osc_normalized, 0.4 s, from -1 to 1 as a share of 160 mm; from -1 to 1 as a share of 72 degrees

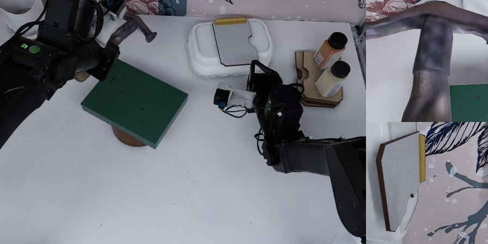R 491 -193 128, 97 14 -19, 19 3 98, 39. L 451 144 248, 68 -19 -71, -47 -85 -22, 31. Camera -12 4 833, 45 -3 -89, 1 -100 4

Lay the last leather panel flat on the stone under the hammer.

[-0.004, 0.001, 0.000, -0.002, -0.001, 0.000, 0.12, 0.000, 0.000, 0.000, 0.000, 0.000, 0.000, 0.99]
